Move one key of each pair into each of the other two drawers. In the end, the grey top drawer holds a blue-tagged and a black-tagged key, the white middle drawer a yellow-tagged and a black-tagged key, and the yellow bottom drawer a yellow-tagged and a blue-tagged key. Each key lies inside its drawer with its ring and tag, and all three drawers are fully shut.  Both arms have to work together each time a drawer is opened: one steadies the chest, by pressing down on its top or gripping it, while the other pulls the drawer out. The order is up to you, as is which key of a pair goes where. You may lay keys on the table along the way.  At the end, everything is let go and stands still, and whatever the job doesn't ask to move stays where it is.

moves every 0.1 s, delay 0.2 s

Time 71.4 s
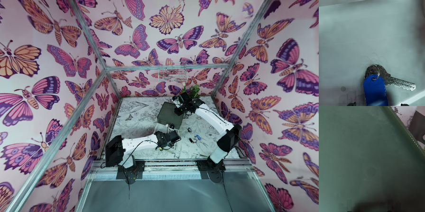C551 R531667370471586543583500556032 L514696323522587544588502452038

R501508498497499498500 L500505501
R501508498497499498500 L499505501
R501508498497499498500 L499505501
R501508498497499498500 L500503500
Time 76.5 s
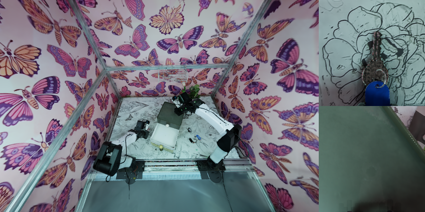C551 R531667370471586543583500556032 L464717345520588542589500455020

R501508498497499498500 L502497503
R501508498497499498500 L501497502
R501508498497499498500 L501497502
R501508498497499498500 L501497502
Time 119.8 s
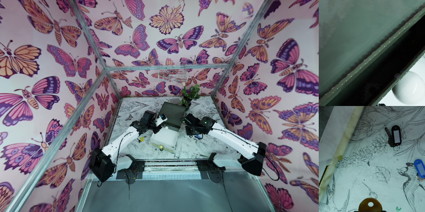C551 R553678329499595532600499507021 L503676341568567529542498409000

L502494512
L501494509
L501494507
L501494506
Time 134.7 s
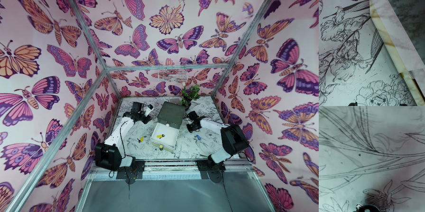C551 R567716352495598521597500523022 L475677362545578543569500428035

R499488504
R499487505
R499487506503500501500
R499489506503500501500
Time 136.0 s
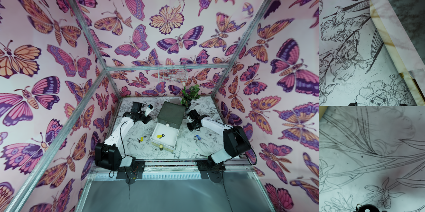C551 R567711353495597523597500524022 L475677362545578543569500428035

R500477456504471510500
R495472447506462510500
R487469445508455509500
R480469446508450507500
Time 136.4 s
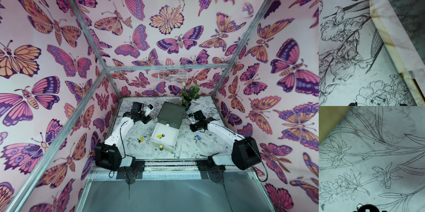C551 R567701347483594531591503540022 L475677362545578543569500428035

R476472447508449504500
R472476451506448500500
R467474458507448497500
R457474464506447494500
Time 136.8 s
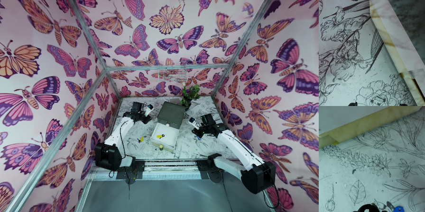C551 R563688333464588532565499576022 L475677362545578543569500428035

R453479467504447491500
R450487470502448487500
R451493473501450484500
R452498476501451483500
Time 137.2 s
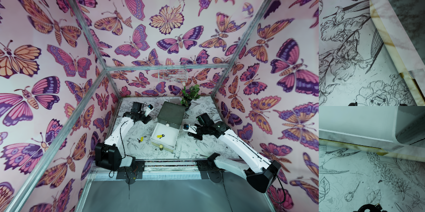C551 R549678323456588518516488598022 L475677362545578543569500428035

R453499479501452483500
R454505485500451484500
R455510489498450485500
R459518495497451486500
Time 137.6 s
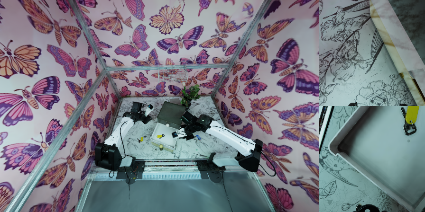C551 R530673317464593499463487592022 L475677362545578543569500428035

R462524498497451487500
R474533500497456491500
R482540502497461494500
R499544500496471495500
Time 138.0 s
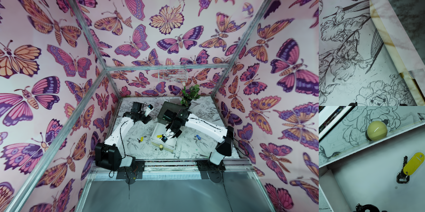C551 R512676318477597487424491564022 L475677362545578543569500428035

R506544500495478496500
R509540499495487496500
R509539498495492495500
R508534497494496495500
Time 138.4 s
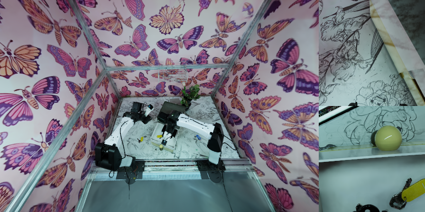C551 R510686319485597482409494541022 L475677362545578543569500428035

R509531495494498494500
R508525495494499495500
R507520495494499495500
R506517495494499495500
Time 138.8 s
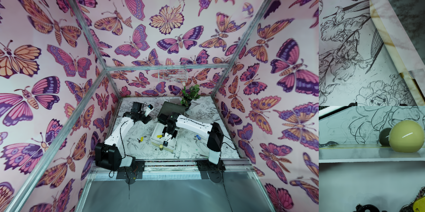C551 R511691320487597481407495537022 L475677362545578543569500428035

R507517495494500495500
R507517494494500495500
R507516495494500495500
R506514494495500496500
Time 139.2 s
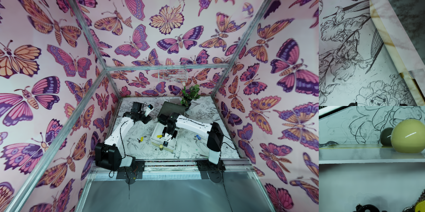C551 R511692320488597480407496537022 L475677362545578543569500428035

R504509495496500497500
R502503495
R500500497
R500499498
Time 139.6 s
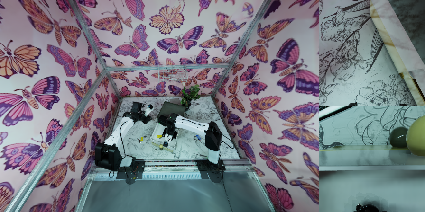C551 R513696319492597477407501537022 L475677362545578543569500428035

hold
hold
hold
hold
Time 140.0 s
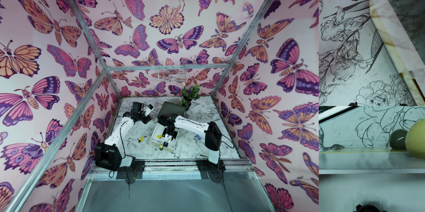C551 R513696319491597476407501537022 L475677362545578543569500428035

hold
hold
hold
hold
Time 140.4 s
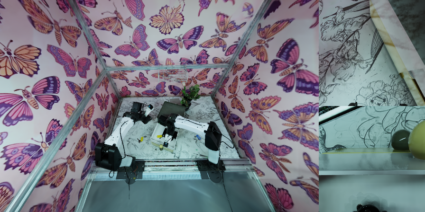C551 R513696318492597475407502537022 L475677362545578543569500428035

hold
hold
hold
hold
hold
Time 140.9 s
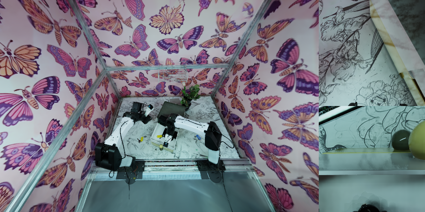C551 R513696318492597475407502537022 L475677362545578543569500428035

hold
hold
hold
hold
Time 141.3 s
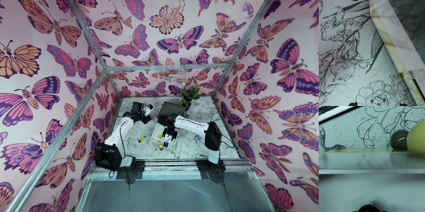C551 R513696318492597476407501537022 L475677362545578543569500428035

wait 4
R499503501501500501500
R498506502
R499505501501500501517
R501505499500500500517
R505505497499500498511
R507505495498500497500
R509494495498501496500
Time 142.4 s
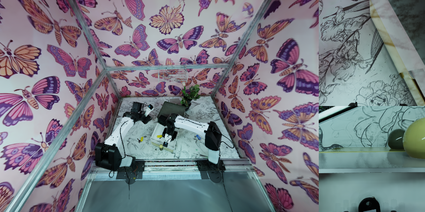C551 R512696319491597476407500537038 L475677362545578543569500428035

R510483495499501495500
R508463496501506497500 L501501499499500499500
R505448497505511499500 L501502497498501499500
R511449498507521501500 L503501484498503499500
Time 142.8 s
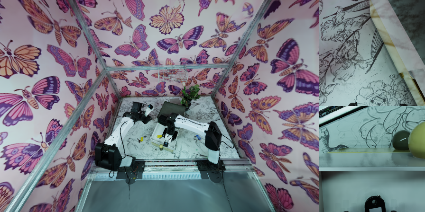C551 R513693318492597475407502537038 L475677362545578543569500428035

R518452498509528504500 L505500471498504498500
R536464496509538505500 L508499447498507497500
R549477495508545505500 L511500427497510496500
R558495500506550504500 L510502416497511496495
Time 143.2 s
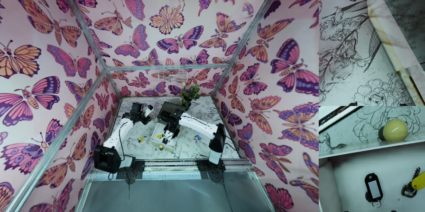C551 R515679318485597483416497554038 L475676358546577544568500427035

R558504508506553506500 L508504414497510496495
R556515515504554507500 L509508415497511496491
R554522518502554508500 L510511418497512496491
R552526522502554508500 L512518432499511495491
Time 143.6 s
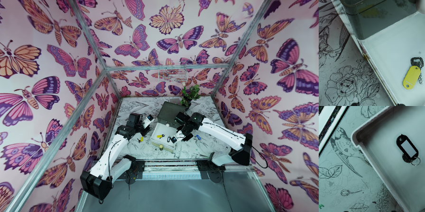C551 R536677315478598495449493586038 L479672333555572542559502419030

R552529524502553507500 L513524447500509494491
R550530526503551506500 L514536467499506495491
R550531528503550505500 L517541484500503496492
R549531529503550504500 L517537498501501497493
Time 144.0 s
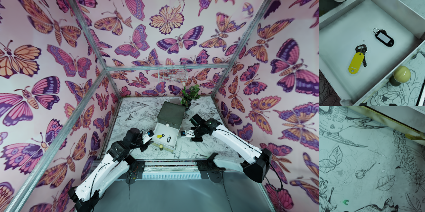C551 R556687319476597506504495600038 L483675309568565534543502410017

R549532531504550503500 L517529505503500497495
R546530530504547502500 L513517511503499497495
R544529529504545501500 L510513513502499497495
R536523525504537501500 L505509510500498499500
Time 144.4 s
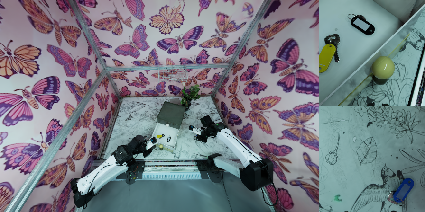C551 R574698324480597514555499584038 L487688305570565529538500407003

R529520521503530500500 L502510507
R520514514503520500500 L501507503
R514511509502514500500 L501507502499499501506
R509507506503509499500 L501507501
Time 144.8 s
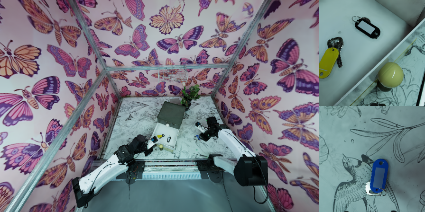C551 R585705329485597518581502558038 L489689307570564531540500408000

R505505505503505499500 L501507501
R503504505503503499500 L500507502
R503504504503503498500 L501507502
R503504504503502498500 L501506502
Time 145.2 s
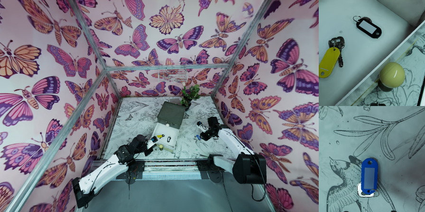C551 R587707330486597518586503552038 L489689307570564531540500408000

R503503504503502498500 L500504501
R503502503503502498500
R502500503503501499500
R502499502
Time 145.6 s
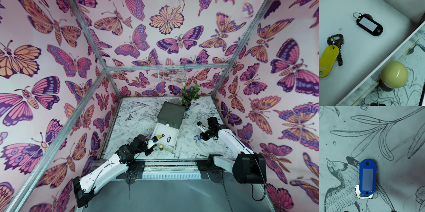C551 R587708330487597519586502550038 L489691308569565531540500408000

R501498502
hold
hold
hold
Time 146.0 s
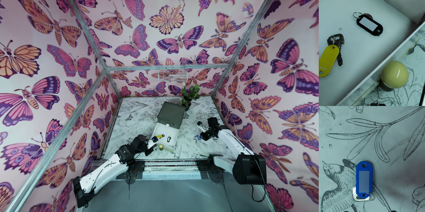C551 R587708331488597521587500549038 L489691308569565531540500408000

R495501508501502500500 L506496507503501496500
R491502517503504499500 L511491514505501492500
R488511519503504500500 L515488523507500488500
R487519518502503500500 L518486528508499485500
R492522512 L521485538511498482500
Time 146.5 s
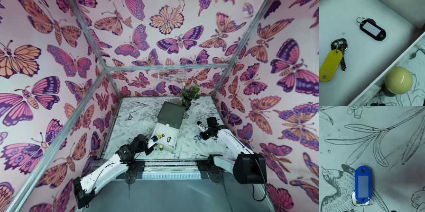C551 R586708333488597523588499548038 L490690310571562533542500409000

R494522506500501501500 L524482547514497479500
R497517504 L524480552515495478500
R497514503 L524476552517495478500
R497510500499500500500 L522473550518494478500
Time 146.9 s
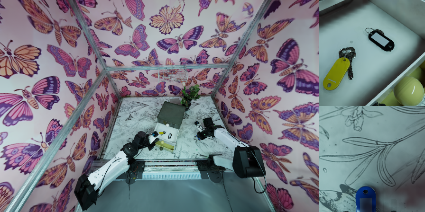C551 R584715335489597523588499547038 L494692321576551540547499412000

R498507498 L520472549518493479500
R498504498 L517475543516495481500
R498504498 L516477538514496484500
R498503498 L513479533511498488500
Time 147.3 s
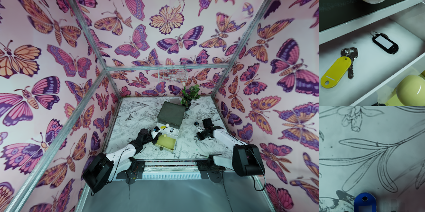C551 R584717335489597523589499546038 L500695334579538547552498415000

R498503498 L512481529509500492500
R498503498 L510481527507499495500
R498503498 L508483525506499496500
R498503499 L505486517504499497500
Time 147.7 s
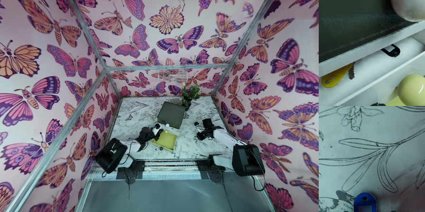C551 R584717335489597523589499546038 L503696342580531551554497416000

R499503499 L503490512503499498500
L502491509503500498500
L502491509503500498500
L502491509503500499500
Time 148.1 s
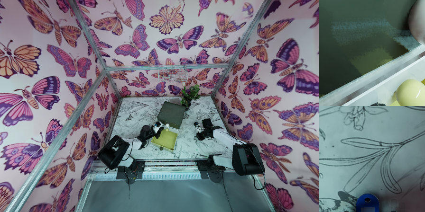C551 R584718335489597522588500547038 L505694346580528552555498416000

L502491508503500499500
L502493507
L501497503
L500498503
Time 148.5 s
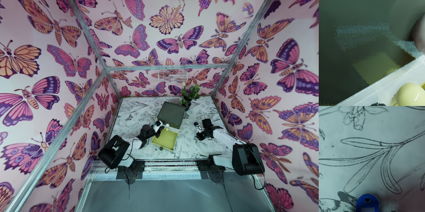C551 R584718335489597522588500547038 L505692347581527552555499416000

L500498503
L500498503
L500498502
L500498502
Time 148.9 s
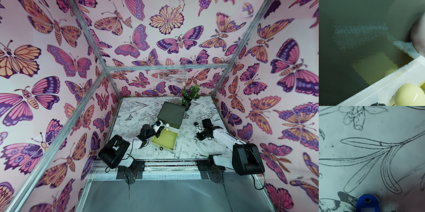C551 R584718335489597522588500547038 L505692347581527552554498416000

L499498501
L499498501
L500498501
L500498501
L500498501
